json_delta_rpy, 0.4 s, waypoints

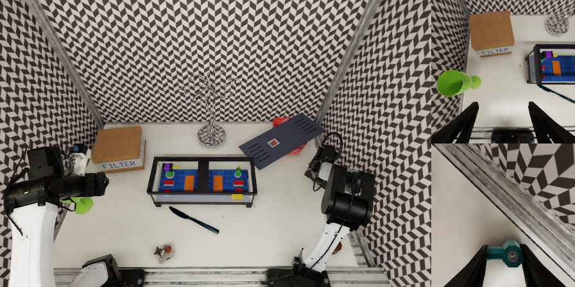R 389 -485 23, 37 -36 -86, -71 -70 -1, 51. L 236 348 266, 58 0 -82, 0 -100 0, 77. Camera -119 -37 889, 63 0 -78, 0 -100 -1

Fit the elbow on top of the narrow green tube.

{"right": {"position": {"x": -8.7, "y": 33.3, "z": 53.0}, "rotation": {"roll": 0.6, "pitch": 2.0, "yaw": 3.7}, "grip": 0.47}, "left": {"position": {"x": -0.1, "y": 0.0, "z": 0.2}, "grip": 0.79}}
